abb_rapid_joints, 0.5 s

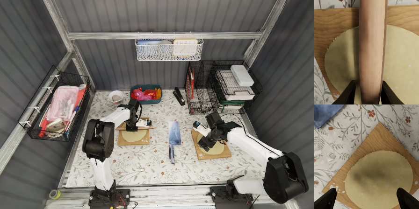R joints 17 77 49 -45 0 -29, 261 -220 84, 27 9 -96, 70 -70 13, 88. L joints -16 111 78 -47 -5 76, 380 212 40, 17 1 -99, -99 0 -17, 35. Camera -117 65 882, 63 -1 -77, -2 -100 -1
T_ROB_R: MoveAbsJ [17.0,77.0,49.1,-45.0,0.3,-28.5], vmax, fine, tool0;
T_ROB_R: g_MoveTo 87.8;
T_ROB_L: MoveAbsJ [-15.9,110.6,77.6,-47.3,-4.6,75.5], vmax, fine, tool0;
T_ROB_L: g_MoveTo 35.2;

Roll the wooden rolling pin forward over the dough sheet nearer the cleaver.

T_ROB_L: MoveAbsJ [-15.3,112.5,80.7,-43.0,-5.4,76.2], vmax, fine, tool0;
T_ROB_L: g_MoveTo 33.8;
